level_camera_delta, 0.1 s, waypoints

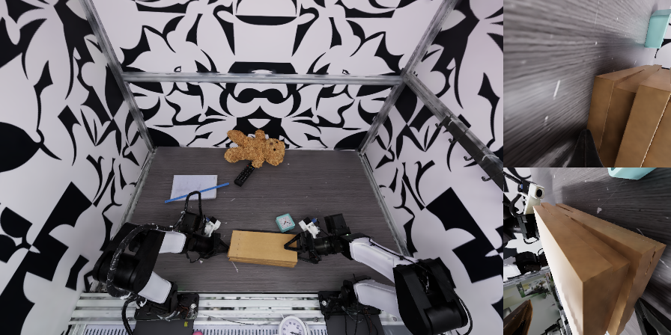R 172 817 285, -87 49 0, 49 87 -4, 95. L -71 874 309, 80 59 5, 59 -80 5, 0. Camera 885, 2 77 64, 100 -3 0

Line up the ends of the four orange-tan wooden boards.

R485462503508493512500 L507501485495504498500
